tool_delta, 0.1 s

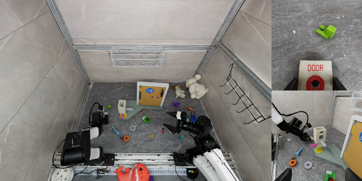R 194 623 296, -90 8 42, 42 -4 91, 79. L -267 863 435, -3 65 76, 100 0 4, 49. Camera 901, 0 77 64, 100 0 0

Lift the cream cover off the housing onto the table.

R501505504500499504501 L500500500500500500457
